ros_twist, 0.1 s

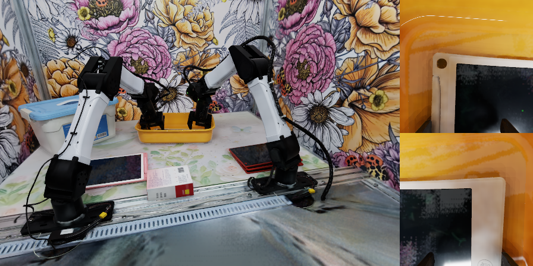R 436 -125 23, 33 9 -94, -26 -95 -18, 61. L 493 64 22, 36 -24 -90, -22 -96 16, 60. Camera -489 86 411, 90 -22 -39, -23 -97 0

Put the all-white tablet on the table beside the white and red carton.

right_twist: {linear: {x: -0.008, y: -0.037, z: 0.034}, angular: {x: -0.08, y: 0.05, z: -0.06}}
right_gripper: {position: 0.060}
left_twist: {linear: {x: -0.027, y: 0.007, z: 0.093}, angular: {x: -0.04, y: 0.13, z: -0.02}}
left_gripper: {position: 0.060}
